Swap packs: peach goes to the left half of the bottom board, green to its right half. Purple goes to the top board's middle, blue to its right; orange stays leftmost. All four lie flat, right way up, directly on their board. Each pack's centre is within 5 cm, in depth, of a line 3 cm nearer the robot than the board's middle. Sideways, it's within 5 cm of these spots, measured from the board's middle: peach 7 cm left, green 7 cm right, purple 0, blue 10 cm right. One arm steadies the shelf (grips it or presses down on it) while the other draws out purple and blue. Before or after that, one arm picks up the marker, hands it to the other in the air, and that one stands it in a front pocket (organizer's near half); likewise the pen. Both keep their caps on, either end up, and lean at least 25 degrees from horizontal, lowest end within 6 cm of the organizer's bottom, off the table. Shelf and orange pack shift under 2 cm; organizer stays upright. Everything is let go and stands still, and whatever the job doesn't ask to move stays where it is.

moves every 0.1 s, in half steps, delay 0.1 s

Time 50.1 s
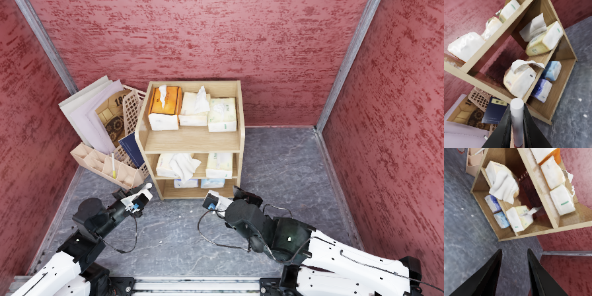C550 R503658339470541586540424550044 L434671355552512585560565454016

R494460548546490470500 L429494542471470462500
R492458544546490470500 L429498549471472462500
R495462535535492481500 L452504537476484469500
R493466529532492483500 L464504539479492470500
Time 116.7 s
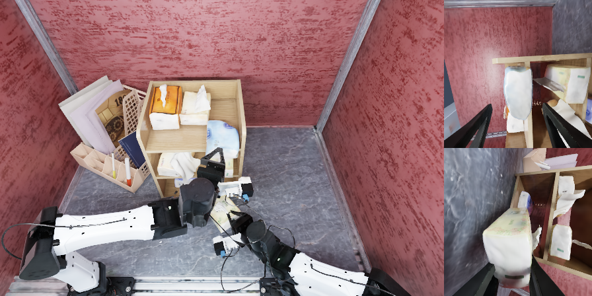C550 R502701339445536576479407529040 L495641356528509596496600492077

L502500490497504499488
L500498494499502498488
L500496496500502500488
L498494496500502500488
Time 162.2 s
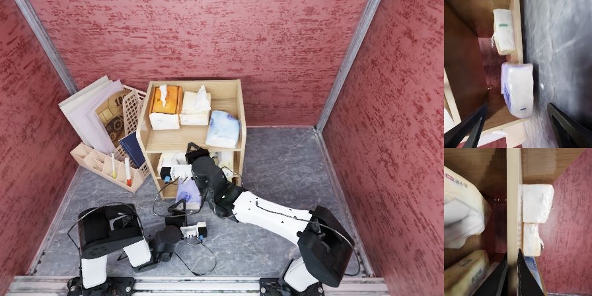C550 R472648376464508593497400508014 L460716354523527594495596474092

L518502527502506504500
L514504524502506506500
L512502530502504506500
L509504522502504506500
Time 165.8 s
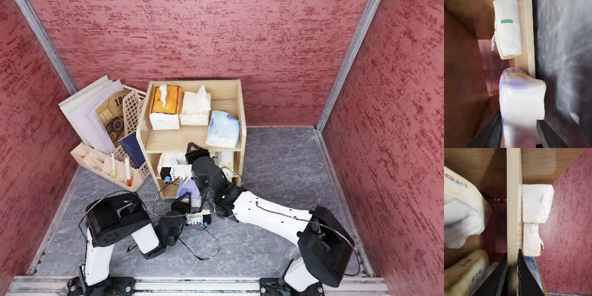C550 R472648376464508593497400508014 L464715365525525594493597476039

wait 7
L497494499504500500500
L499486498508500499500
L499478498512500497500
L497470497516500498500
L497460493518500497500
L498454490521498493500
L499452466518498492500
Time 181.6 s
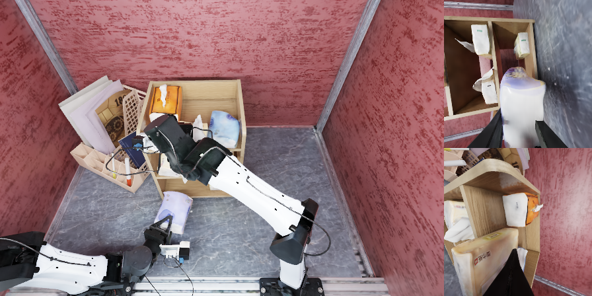C550 R465627372478542588508411545000 L453698334538520590491598482036

hold
R502504499
R500508500
R500508500
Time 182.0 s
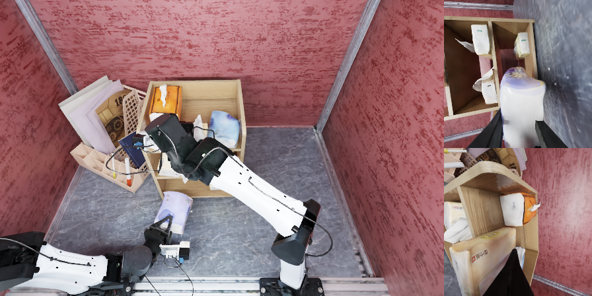C550 R465626371477541588508411544000 L453698334538520590491598482036

R500506500
hold
hold
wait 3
R502500480504502498500
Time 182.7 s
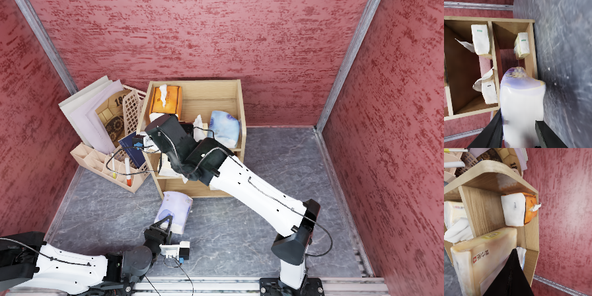C550 R465626371477542588508411544000 L453698334538520590491598482036

R507496458509506496500
R514490440517510495500
R517476430523512497500
R523470434527516497500
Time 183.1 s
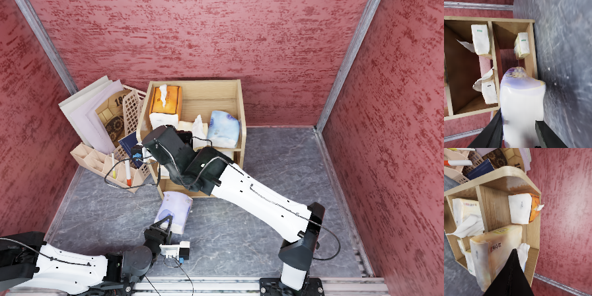C550 R465628364478541589504410543000 L453698334538520590491598482036

R527468439528520499500
R527478444529522497514
R525486446528522495508
R521504467526520496521
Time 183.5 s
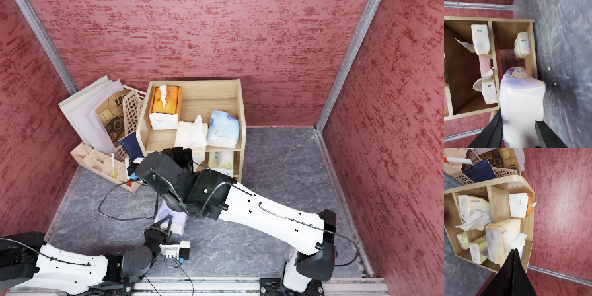C550 R467626351483530594502405530010 L453698334538520590491598482036

R519516488523516497516
R515524505521512498530
R508524510519508499520
R502520510520506501529
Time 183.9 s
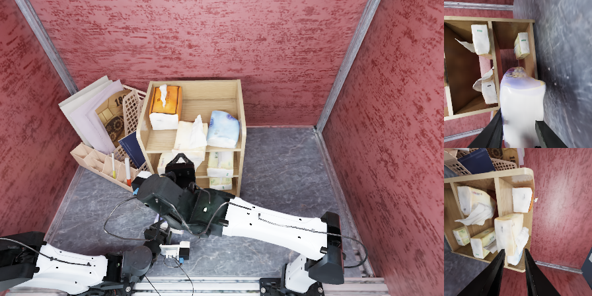C550 R469632349487524596499403524039 L453698334538520590491598482036

R500518511520506501520
R500518511518506501529
R500518511517504499519
R502512510515504500520
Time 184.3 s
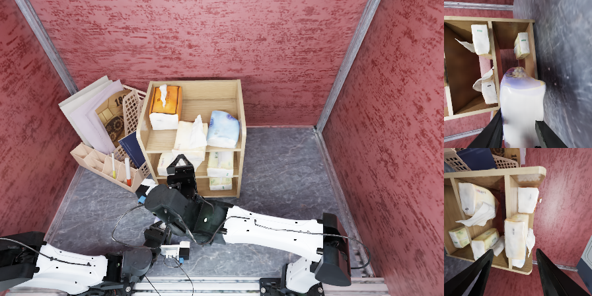C550 R469640349487518597496402518077 L453698334538520590491598482036

R503506507513504501511
R503494507512506504506
R507488506509506505500
R507486521508506503500
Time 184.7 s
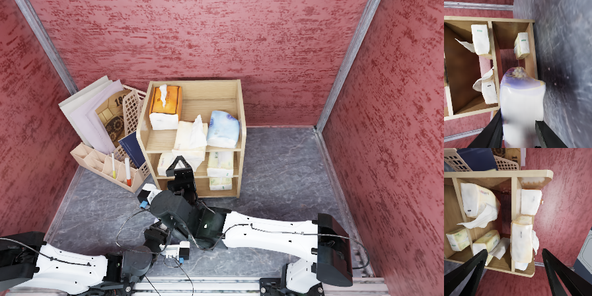C550 R468643350486514598495401513092 L453698334538520590491598482036

R504490537505506502500
R504494550504506500500
R494500554
R486504538
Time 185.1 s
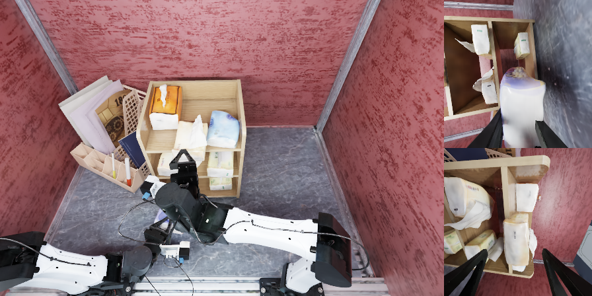C550 R471641356490511599499401511092 L453698334538520590491598482036

R478508535
R477504533
R480500534
R482496529
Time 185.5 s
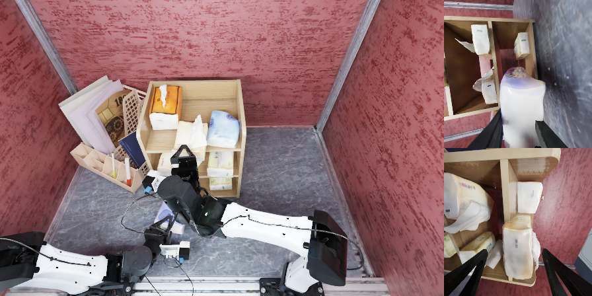C550 R470643360489512599497401512092 L453698334538520590491598482036

R482494525
R481494523
R485494526
R483496527
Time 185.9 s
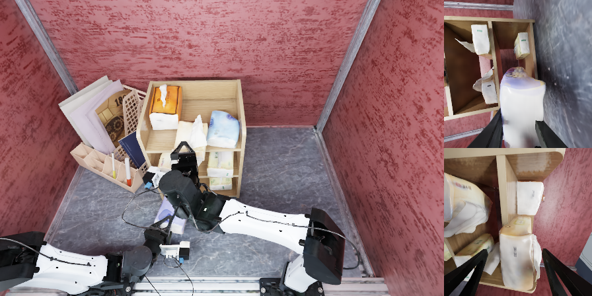C550 R470643363489512599497401512092 L453698334538520590491598482036

R483498527
R482498520
R485498515
R487496510
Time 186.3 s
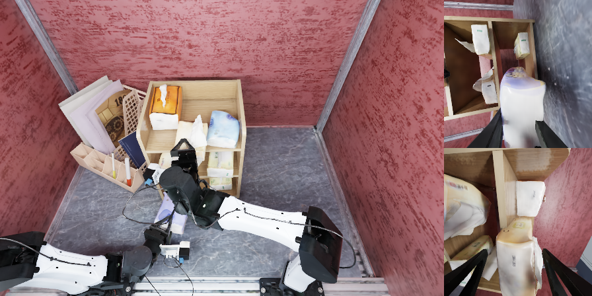C550 R469643366489512599497401512092 L453698334538520590491598482036

R487494510502500499494
R490496508502500499494
R494500507500500500488
R499500503500500500488
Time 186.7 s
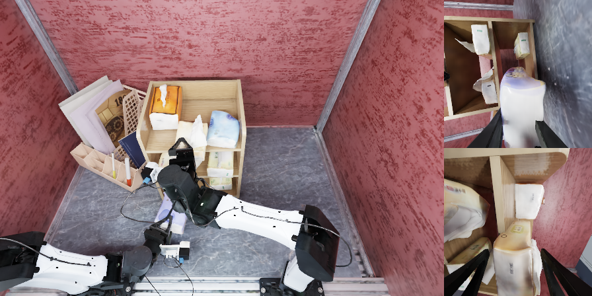C550 R468642367488511599497401511085 L453698334538520590491598482036

R500500500500500500488
R500500500500500500488
R500500500500500500488
R500500500500500500488
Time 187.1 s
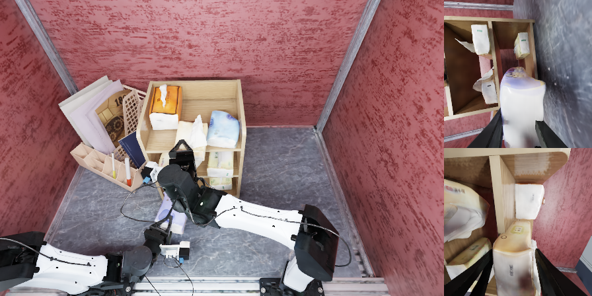C550 R468642367488511599497401511064 L453698334538520590491598482036

R500500500500500500488
R500500500500500500488
R500500500500500500488
R500504500499500498488
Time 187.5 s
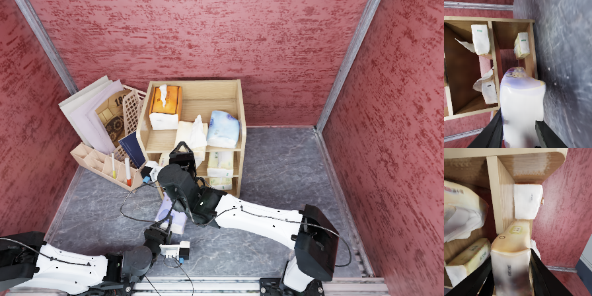C550 R467642367488511599498401511048 L453698334538520590491598482036

R502506499498500496488
R502506499498500496488
R502506499499500498488
R502506499499500498488
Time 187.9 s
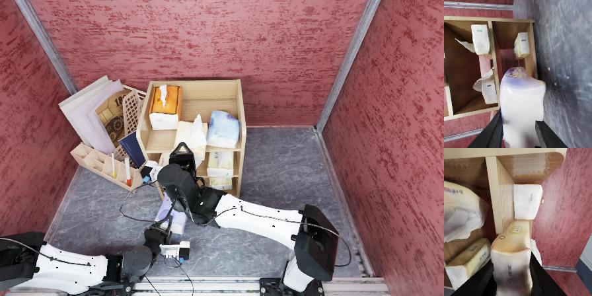C550 R467642367488511599498401511042 L453698334538520590491598482036

R501506497499500498494
R502506499499500498494
R502504499499500498494
R502504499499500498504
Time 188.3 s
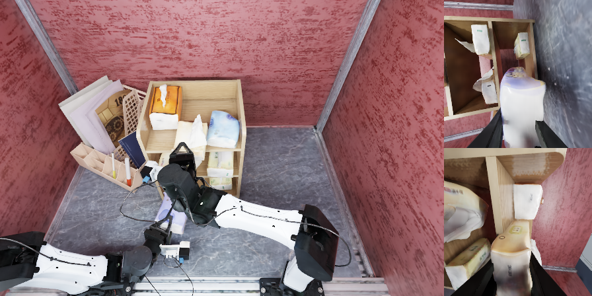C550 R467642367488511599498401511042 L453698334538520590491598482036

R502506499
R502506499
R502504499
R502506499
R502506499
R502506499
R502504499
R502504499
R502504499
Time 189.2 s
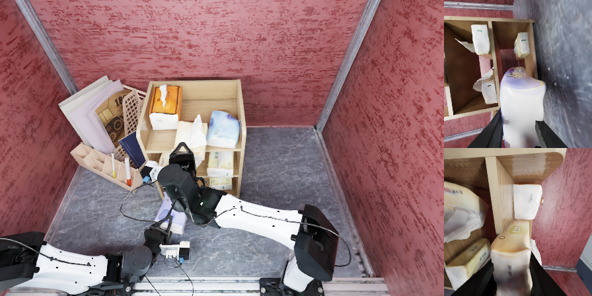C550 R467642367488510599498401510042 L453698334538520590491598482036

R502504499
R502504499
R500484496504500498500
R500466494508500499500
R501458465508496499500
R503452438508494503500
R503450429508494508500
R506448420506494510500 L500492500
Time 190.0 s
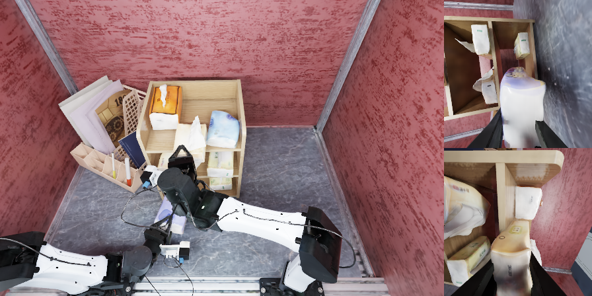C550 R466641360484511598491401510042 L453698334538520590491598482036

R512448419507496512500 L500484500502502499500
R516450413506496515500 L502478499
R516450435505500517500 L502484499
R524454438504500520500 L503482497500504506500
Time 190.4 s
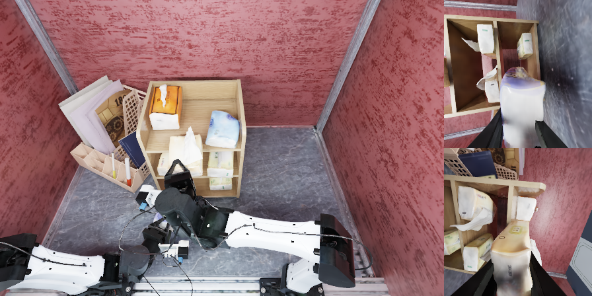C550 R466640348477511597488401509042 L453695334539518590494598483036

R533460434504500520500 L500476496501506508500
R538462424502496521500 L502470495500506506504
R560468445502496521500 L502466495501506508500
R581476477500498522500 L502470495500506511500
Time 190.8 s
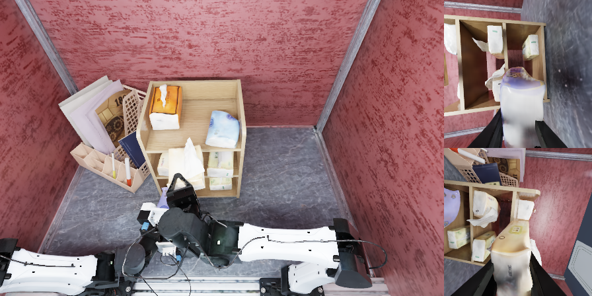C550 R468640337471512595486401508042 L453689333541516590497599484035

R596488497499500520500 L500468496501508513500
R568480502500500522500 L500480496499506513500
R558480504500496522500 L502472495501506513500
R557488502499494520500 L502462495501506513500
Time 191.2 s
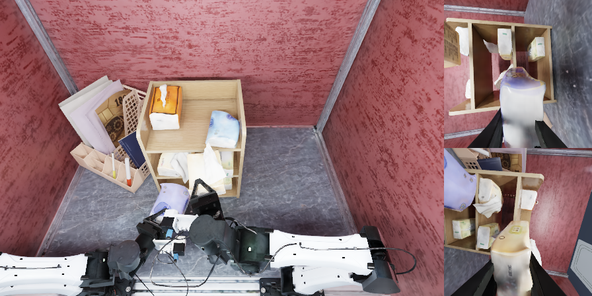C550 R482642335470512595487401509042 L453682333543515589497599485035

R573496504499492518500 L503444497502506510500
R555482501501492517500 L503452497501506508500
R548486502501492517500 L503450497501504508500
R543502500499490513500 L501448497503504512500
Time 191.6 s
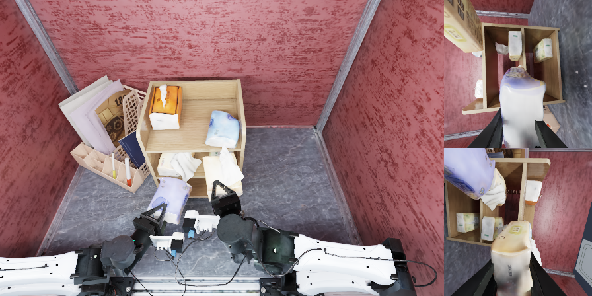C550 R494646336467513594489401510042 L453672333544514589497599486035

R553520502498490512500 L500428500504502509500
R541504500501492513500 L500440500505502507500
R519510499501494513500 L500438500504502505500
R500524496499494513500 L500440500504502509500
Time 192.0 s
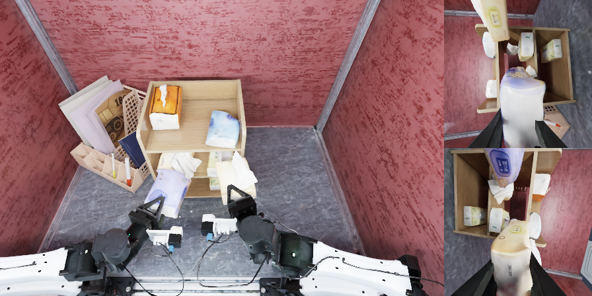C550 R503653336465516592489401513042 L453661333545512589497599488035

R497548497498496512500 L501424502505500507500
R497520499499498518500 L501438502504500505500
R494508500502500525500 L509444505505496507500
R490506502501502530500 L515448511505492511500
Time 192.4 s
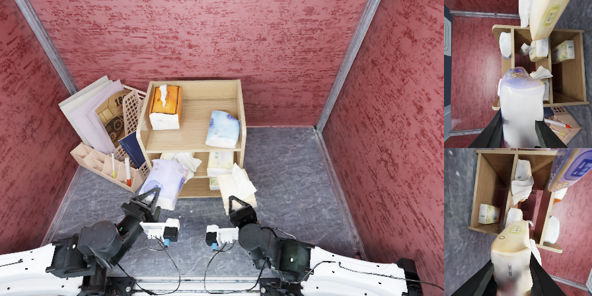C550 R504667335464523590480403516042 L453648333545508589500600490035

R490528502501502528500 L523434514504488509500
R490508502501502528500 L513444512504490505500
R486502503502502532500 L523454519504482505500
R481504506503504533500 L532464526504474505500
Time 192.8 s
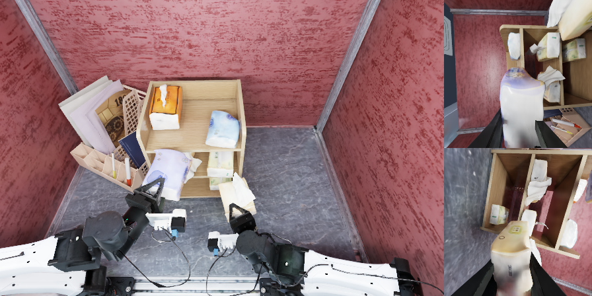C550 R505679335465527590478404520042 L457639335541508591498600492035

R481522506502506532500 L547458530506470504500
R479532507503506527500 L552462531505468502500
R480528508504508531500 L544460527506468500500
R475510513506510534500 L518458518506476493500
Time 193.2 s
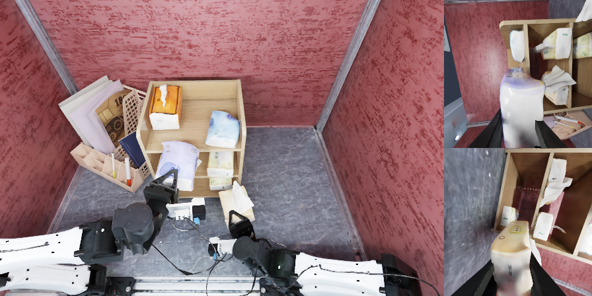C550 R505692335466531589475406523042 L466636340528509596494600493035

R470496512509512537500 L502472510506484493500
R459478515510512541500 L491486504503492497500
R452472515513512542500 L494492500
R438464517513512542500 L498496501
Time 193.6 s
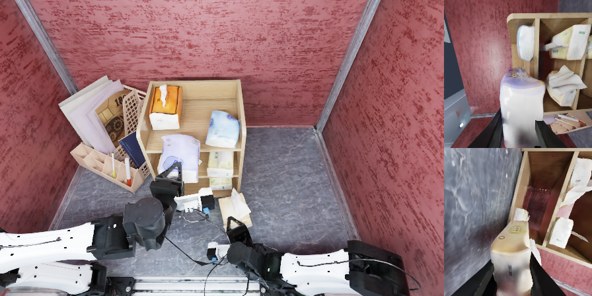C550 R504704335469534589473407526042 L468632342521506598498600495035

R427460517515512541500 L498496501
R406448519516514543500
R386434523517514547500
R387430521517514547500
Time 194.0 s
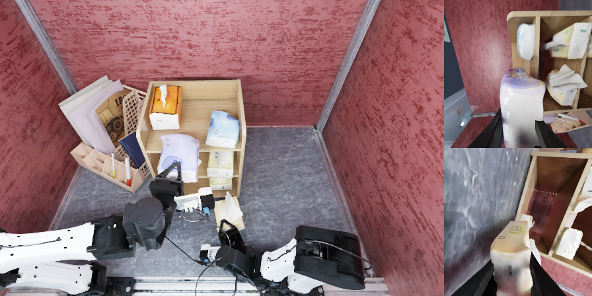C550 R496710336471534589472408526042 L468632342520506598497600495035

R395438519516514543500
R401450517514514535500
R397456517513514531500
R418456512512512530500
